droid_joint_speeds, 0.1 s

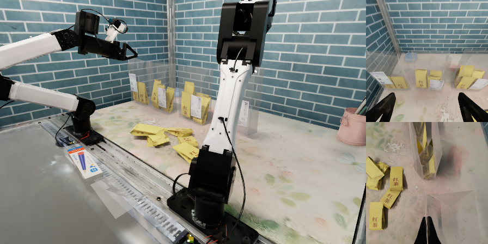R joints 18 123 138 -89 -30 -60, 395 -87 248, 6 56 -83, 99 -13 -2, 2. L joints -3 26 41 -31 -3 -1, 235 301 292, 96 1 -27, 1 -100 0, 88. Camera -292 -502 377, 67 63 -39, 68 -73 0

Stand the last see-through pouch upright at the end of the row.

[0.02, 0.12, 0.06, -0.03, -0.03, -0.17, 1.00, 0.00, 0.00, 0.00, 0.00, 0.00, 0.00, 0.04]
